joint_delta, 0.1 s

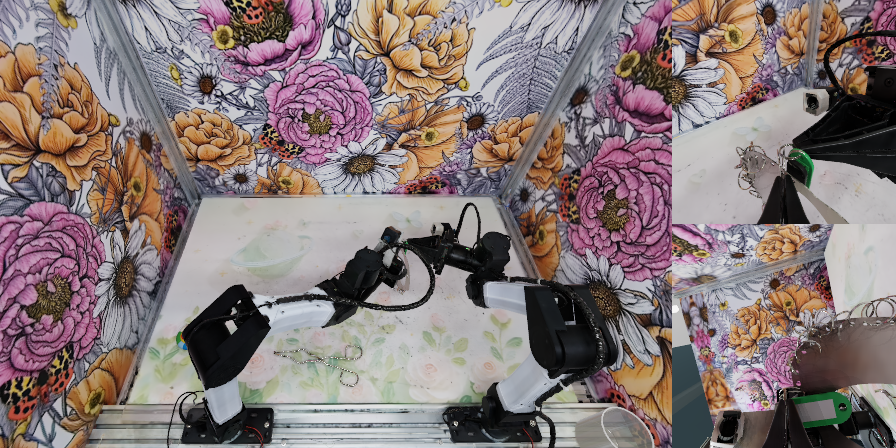R joints 2 96 39 62 -67 111, 362 -136 224, 36 93 3, -23 11 -97, 1. L joints -53 102 60 30 -14 -2, 349 -96 213, 76 -62 -20, -63 -78 -1, 2. Camera -138 58 886, 65 0 -76, 0 -100 0

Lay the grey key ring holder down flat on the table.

R498494507481498504499 L503497492530512502498
